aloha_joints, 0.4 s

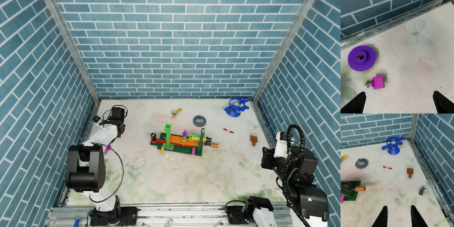R joints -10 28 54 -57 1 1, 186 -342 291, 84 -16 -53, -19 -98 0, 32. L joints -1 96 64 -32 -30 -57, 382 384 116, 38 50 -78, 87 -49 11, 94. Camera -126 62 903, 64 -1 -77, -1 -100 1
[-0.014, 1.676, 1.112, -0.565, -0.527, -0.990, 0.99, -0.170, 0.494, 0.945, -1.000, 0.024, 0.012, 0.33]

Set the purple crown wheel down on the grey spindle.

[0.234, 1.825, 1.167, -0.690, -0.477, -1.114, 1.00, -0.170, 0.494, 0.945, -1.000, 0.024, 0.012, 0.33]
